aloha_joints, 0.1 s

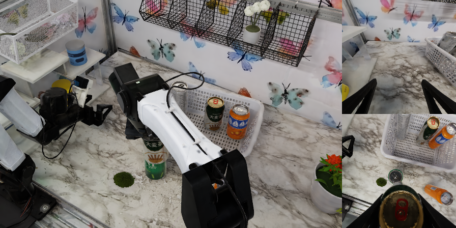R joints 61 98 97 -68 20 34, 238 -1 218, 45 12 -88, 37 -93 6, 66. L joints 3 83 11 57 7 0, 352 303 100, 96 -7 -26, -7 -100 4, 93. Camera -229 -328 823, 62 37 -69, 51 -86 0
[0.058, 1.455, 0.187, 0.999, 0.128, -0.005, 1.00, 1.058, 1.711, 1.692, -1.195, 0.346, 0.601, 0.70]

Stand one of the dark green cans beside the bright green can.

[0.058, 1.455, 0.187, 0.999, 0.128, -0.005, 1.00, 1.175, 1.566, 1.563, -1.128, 0.412, 0.686, 0.55]
